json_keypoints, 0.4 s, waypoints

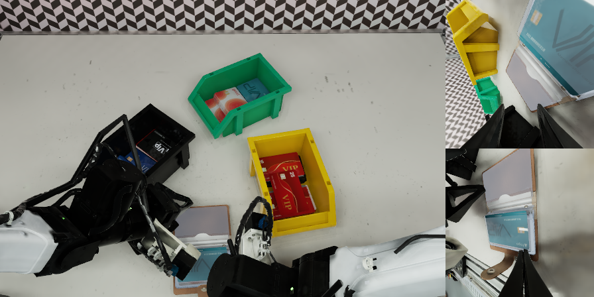R 104 -6 17, 39 43 -81, 3 -89 -46, 0. L 222 76 40, 46 -59 -66, -41 52 -75, 50. Camera -122 -3 715, 58 0 -81, 0 -100 0
{"right": {"points": [57.3, -58.4, 115.2, 103.2, 2.5, 22.0, 103.9, -15.3, 12.9]}, "left": {"points": [166.2, 147.3, 118.5, 207.8, 94.0, 13.5, 236.1, 58.0, 65.9]}}

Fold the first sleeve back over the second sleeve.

{"right": {"points": [57.4, -59.1, 114.1, 101.7, -0.2, 18.9, 102.3, -18.1, 10.1]}, "left": {"points": [165.3, 149.9, 126.2, 206.5, 97.3, 20.4, 235.2, 60.7, 73.2]}}
